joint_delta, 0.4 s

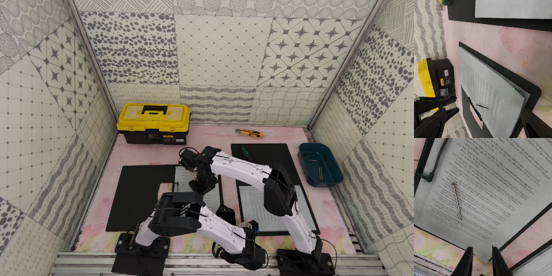R joints 63 129 117 -74 0 21, 202 98 97, 0 4 -100, 67 -74 -3, 24. L joints -95 116 72 -70 -55 -31, 111 8 84, 82 15 -55, -53 -14 -84, 88. Camera -208 67 902, 66 4 -75, 8 -100 3

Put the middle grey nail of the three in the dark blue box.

R542611650443508506501 L500500500500500500499
